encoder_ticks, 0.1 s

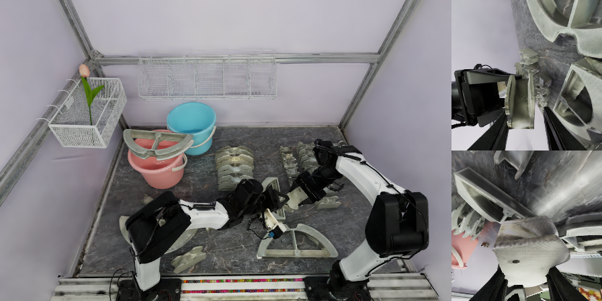R joints 4 95 73 -72 -31 55, 268 -196 124, -10 52 -85, -80 -55 -24, 50. L joints -57 105 56 27 12 110, 255 -144 125, 31 -87 -38, 9 43 -90, 47. Camera -122 62 864, 64 -1 -77, -1 -100 0
2096,3126,2873,1230,1693,2670,50,1397,3247,2681,2355,2189,3297,47

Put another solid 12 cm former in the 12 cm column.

2096,3126,2873,1230,1694,2670,10,1396,3250,2696,2352,2190,3289,46
